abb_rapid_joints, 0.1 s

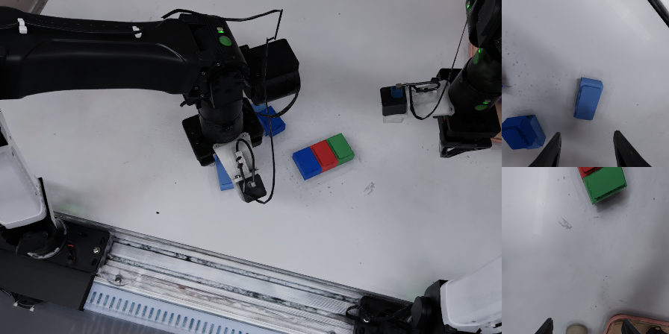R joints 7 95 76 -72 2 -96, 286 -271 130, -2 0 -100, 98 21 -2, 63. L joints -53 102 75 -63 -1 88, 189 51 92, 0 2 -100, -62 79 1, 48. Camera -97 -71 720, 40 11 -91, 25 -97 -1
T_ROB_R: MoveAbsJ [7.2,94.9,75.8,-72.1,1.6,-96.2], vmax, fine, tool0;
T_ROB_R: g_MoveTo 62.8;
T_ROB_L: MoveAbsJ [-52.9,101.9,74.7,-63.2,-0.8,88.4], vmax, fine, tool0;
T_ROB_L: g_MoveTo 48.2;

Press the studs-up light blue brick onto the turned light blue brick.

T_ROB_R: g_MoveTo 63.7;
T_ROB_L: MoveAbsJ [-54.1,101.7,72.7,-60.9,-0.6,98.0], vmax, fine, tool0;
T_ROB_L: g_MoveTo 47.5;
